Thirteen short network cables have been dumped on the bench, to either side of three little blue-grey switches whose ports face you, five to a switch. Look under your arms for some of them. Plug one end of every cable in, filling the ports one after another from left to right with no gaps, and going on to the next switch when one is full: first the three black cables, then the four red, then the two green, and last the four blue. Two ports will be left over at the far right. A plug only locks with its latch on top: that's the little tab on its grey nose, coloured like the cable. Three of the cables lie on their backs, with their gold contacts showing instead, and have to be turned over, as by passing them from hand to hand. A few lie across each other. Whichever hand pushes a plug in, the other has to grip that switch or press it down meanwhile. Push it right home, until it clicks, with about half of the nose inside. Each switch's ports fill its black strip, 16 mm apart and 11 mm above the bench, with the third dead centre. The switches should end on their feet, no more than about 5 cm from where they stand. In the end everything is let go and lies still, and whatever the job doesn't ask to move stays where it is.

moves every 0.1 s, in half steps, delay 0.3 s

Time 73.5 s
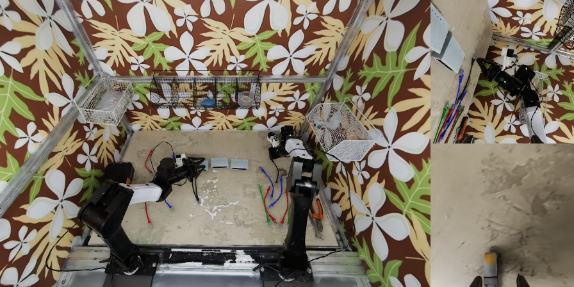C549 R581717407489592538595499531029 L485679372580517557501404526041

hold
hold
R500490496
R497482490
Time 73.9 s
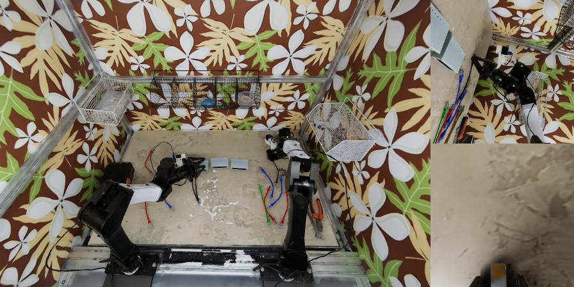C549 R580721407488593535595500532029 L485679372580517557501404526041

R490466476
R482448462
R482442457
R483436468
R490446480
R496462481
R498476480
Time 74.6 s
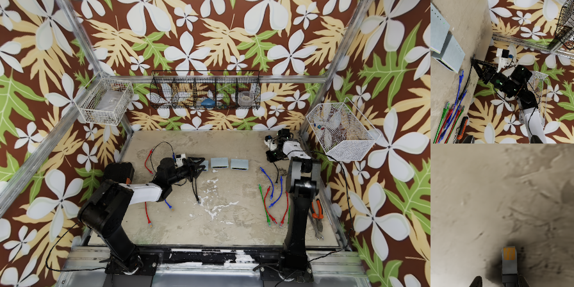C549 R578718404488593535594500533029 L485679372580517557501404526041

R499480479
R498480480
R499478487
R500480493
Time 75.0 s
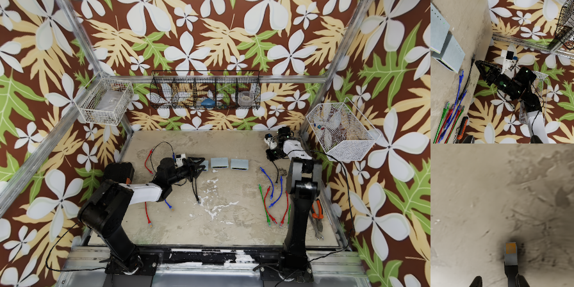C549 R577715404488592537594499534029 L485679372580517557501404526041

R501490497
hold
R501506497
R501506497
